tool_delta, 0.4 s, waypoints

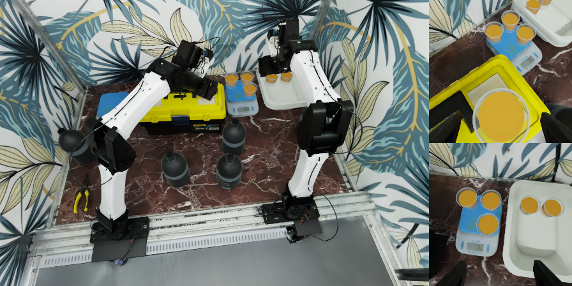R 200 605 693, -14 78 61, 97 -1 23, 70. L -49 608 605, 35 77 54, 84 0 -55, 86. Camera 852, -2 86 51, 100 2 0

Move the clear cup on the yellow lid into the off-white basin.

R491350445503493495499 L406449382515525488501
